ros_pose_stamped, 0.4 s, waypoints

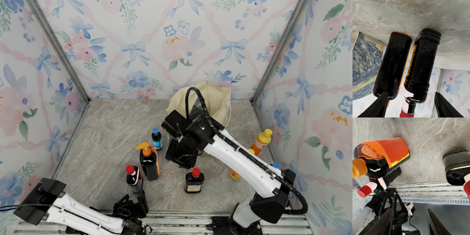R 167 -44 259, 3 32 -95, -29 -91 -31, 45. L 81 113 133, 84 3 -54, -20 94 -26, 64. Camera -112 -52 856, 64 1 -77, 1 -100 0
right_pose: {position: {x: 0.1668, y: -0.0437, z: 0.2593}, orientation: {x: -0.976, y: 0.146, z: 0.007, w: 0.162}}
right_gripper: {position: 0.0448}
left_pose: {position: {x: 0.0814, y: 0.1135, z: 0.1334}, orientation: {x: -0.152, y: 0.864, z: -0.068, w: 0.474}}
left_gripper: {position: 0.0642}

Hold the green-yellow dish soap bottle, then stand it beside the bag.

right_pose: {position: {x: 0.1581, y: -0.1038, z: 0.2615}, orientation: {x: -0.868, y: 0.425, z: 0.152, w: 0.206}}
right_gripper: {position: 0.0704}
left_pose: {position: {x: 0.0837, y: 0.0790, z: 0.1528}, orientation: {x: -0.361, y: 0.850, z: -0.154, w: 0.350}}
left_gripper: {position: 0.0792}
